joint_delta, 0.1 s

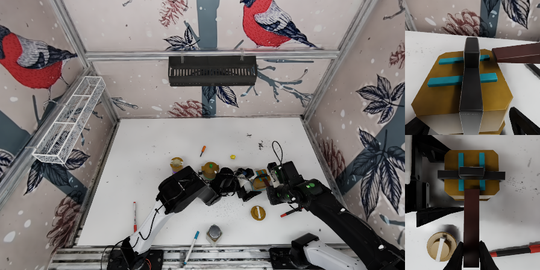R joints 22 57 41 -51 5 8, 212 -234 104, 38 8 -92, 22 -98 0, 16. L joints -51 136 67 56 26 6, 295 -190 31, 20 -95 -23, -98 -21 1, 90. Camera -119 49 883, 64 0 -77, -1 -100 -1

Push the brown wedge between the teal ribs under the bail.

R500500500500500500484 L500491500498500501493
